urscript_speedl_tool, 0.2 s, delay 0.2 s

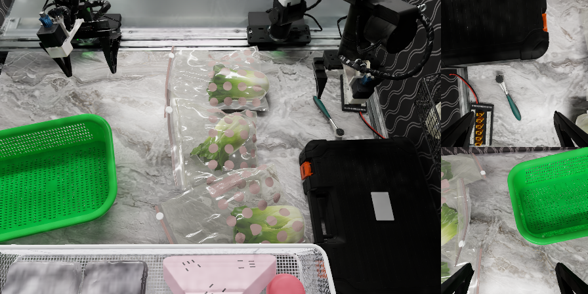R -271 482 379, 7 76 -65, -100 8 -2, 93. L 279 555 368, 4 92 -39, -100 6 4, 93. Camera 716, 0 92 38, 100 0 0

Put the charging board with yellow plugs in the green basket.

speedl(in_tool([-0.070, -0.119, -0.048, 0.00, 0.03, -0.31]), a=5) # right
rq_move(0) # right
speedl(in_tool([-0.027, -0.071, -0.004, -0.05, -0.34, 0.02]), a=5) # left
rq_move(0) # left
